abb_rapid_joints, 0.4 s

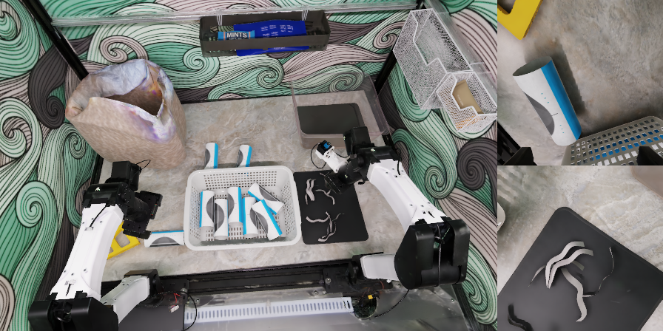R joints 3 81 58 -54 -8 -30, 280 -266 119, 23 15 -96, 56 -83 1, 43. L joints 0 66 53 -70 4 -74, 193 291 135, 13 -7 -99, 95 -28 14, 79. Camera -88 15 919, 49 -2 -87, -7 -100 -2
T_ROB_R: MoveAbsJ [2.9,80.6,58.1,-54.3,-8.1,-30.5], vmax, fine, tool0;
T_ROB_R: g_MoveTo 42.8;
T_ROB_L: MoveAbsJ [0.1,65.7,53.1,-70.3,4.3,-73.5], vmax, fine, tool0;
T_ROB_L: g_MoveTo 78.5;

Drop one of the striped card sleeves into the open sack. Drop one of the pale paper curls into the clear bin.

T_ROB_R: MoveAbsJ [3.3,80.5,58.9,-56.8,-7.6,-31.3], vmax, fine, tool0;
T_ROB_R: g_MoveTo 41.7;
T_ROB_L: MoveAbsJ [4.2,65.1,53.9,-79.6,11.2,-85.1], vmax, fine, tool0;
T_ROB_L: g_MoveTo 77.8;
